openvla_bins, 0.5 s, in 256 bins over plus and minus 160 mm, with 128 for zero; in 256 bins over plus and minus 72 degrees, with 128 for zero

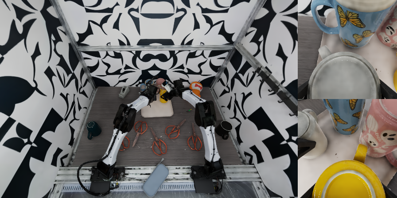R 136 -39 1088, -55 6 83, 66 -58 48, 81. L -7 -25 1090, -7 -12 99, 100 -7 6, 83. Camera 901, 1 -63 -78

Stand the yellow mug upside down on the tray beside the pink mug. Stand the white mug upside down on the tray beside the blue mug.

128 128 128 128 128 128 108 128 128 128 128 128 128 112
